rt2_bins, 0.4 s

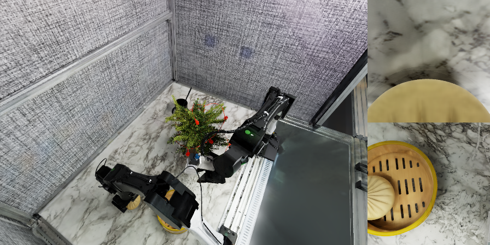R 179 146 220, 54 33 -77, 51 -86 -1, 39. L 415 317 37, 1 0 -100, -7 -100 0, 73. Camera 82 435 864, 33 -57 -75, -87 -50 0

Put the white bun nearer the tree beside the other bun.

0 128 128 128 128 128 128 150 128 128 128 128 128 128 24
